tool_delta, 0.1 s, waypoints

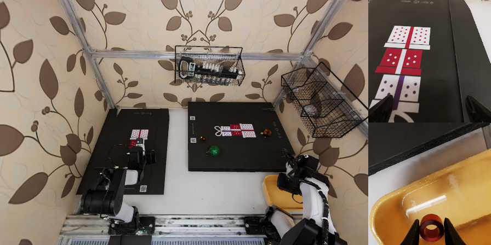R 476 804 279, 11 97 24, 92 -1 -39, 30. L -219 840 477, -3 58 82, 100 -2 5, 93. Camera 885, 1 77 64, 100 -1 0

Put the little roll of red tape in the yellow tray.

R500501535499505501494 L500500500
